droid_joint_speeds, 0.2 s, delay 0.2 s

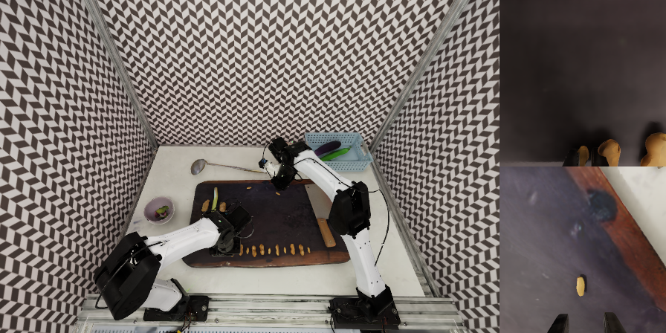R joints 30 135 127 -73 0 -24, 428 -51 94, 13 8 -99, 81 -59 6, 27. L joints -44 81 45 -49 -4 -45, 176 153 47, 9 -1 -100, 3 -100 1, 9. Camera -101 74 865, 63 0 -77, 1 -100 1

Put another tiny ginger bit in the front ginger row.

[-0.01, -0.03, -0.07, 0.07, -0.01, 0.00, 0.71, 0.00, 0.00, 0.00, 0.00, 0.00, 0.00, 1.00]
